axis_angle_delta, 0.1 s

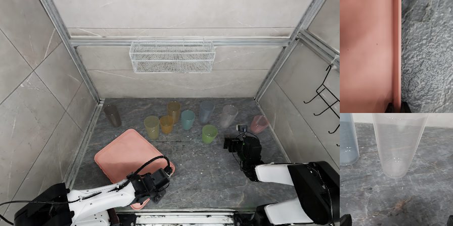R 377 -285 91, 91 -5 -41, -3 -100 7, 92. L 135 120 19, 23 -20 -95, -68 -73 -1, 6. Camera -46 64 800, 64 0 -77, 0 -100 0

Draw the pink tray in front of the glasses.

right position: 0.0 0.0 0.0
left position: 0.0 -0.2 0.1; rotation: -0.71 0.70 -0.06 0.6; gripper: 0.0
